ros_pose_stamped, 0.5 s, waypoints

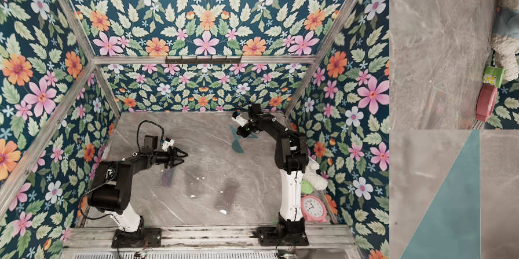R 534 -206 54, 36 31 -88, 65 -76 0, 17. L 324 115 123, 18 -90 -39, 11 -38 92, 52. Camera -117 62 902, 62 0 -78, -1 -100 -1
right_pose: {position: {x: 0.5340, y: -0.2061, z: 0.0538}, orientation: {x: -0.909, y: -0.336, z: -0.231, w: 0.086}}
right_gripper: {position: 0.0169}
left_pose: {position: {x: 0.3243, y: 0.1145, z: 0.1230}, orientation: {x: 0.829, y: 0.095, z: 0.045, w: 0.549}}
left_gripper: {position: 0.0516}

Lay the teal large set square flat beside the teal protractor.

right_pose: {position: {x: 0.5762, y: -0.1785, z: 0.0338}, orientation: {x: -0.934, y: -0.278, z: -0.214, w: 0.064}}
right_gripper: {position: 0.0119}
left_pose: {position: {x: 0.3619, y: 0.0722, z: 0.1310}, orientation: {x: 0.735, y: 0.067, z: 0.048, w: 0.674}}
left_gripper: {position: 0.0508}
